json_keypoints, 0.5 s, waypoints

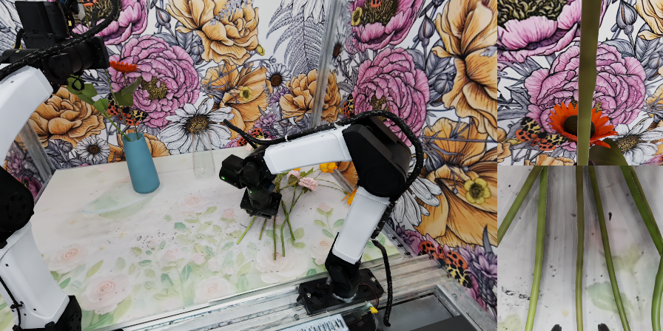R 235 -172 80, 32 -22 -92, -55 -84 1, 23. L 497 203 498, 98 -19 -8, -19 -98 4, 3. Camera -284 7 633, 80 -20 -57, -25 -97 0
{"right": {"points": [196.9, -145.9, 190.5, 246.7, -153.8, 79.6, 223.3, -189.7, 79.9]}, "left": {"points": [380.0, 226.2, 508.0, 495.1, 191.6, 498.7, 499.5, 214.2, 497.8]}}

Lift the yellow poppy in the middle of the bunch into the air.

{"right": {"points": [214.3, -152.6, 169.0, 265.1, -161.9, 59.1, 245.3, -192.4, 58.6]}, "left": {"points": [380.5, 220.9, 485.5, 496.1, 187.8, 480.6, 500.0, 207.4, 479.7]}}
